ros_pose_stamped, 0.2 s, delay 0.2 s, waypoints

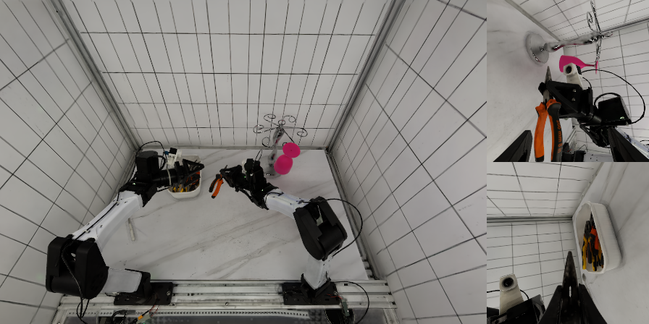R 416 27 197, 57 77 -27, -16 -22 -96, 17. L 366 116 270, 44 -85 -29, -11 -37 92, 73. Camera -116 -55 899, 65 0 -76, 0 -100 0
right_pose: {position: {x: 0.4164, y: 0.0267, z: 0.1973}, orientation: {x: -0.758, y: 0.250, z: -0.189, w: 0.572}}
right_gripper: {position: 0.0165}
left_pose: {position: {x: 0.3661, y: 0.1159, z: 0.2701}, orientation: {x: 0.799, y: 0.083, z: 0.217, w: 0.554}}
left_gripper: {position: 0.0729}

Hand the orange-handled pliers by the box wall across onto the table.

right_pose: {position: {x: 0.3969, y: 0.0267, z: 0.1737}, orientation: {x: -0.865, y: 0.180, z: -0.185, w: 0.431}}
right_gripper: {position: 0.0003}
left_pose: {position: {x: 0.3944, y: 0.1492, z: 0.2194}, orientation: {x: 0.901, y: 0.081, z: 0.209, w: 0.371}}
left_gripper: {position: 0.0732}
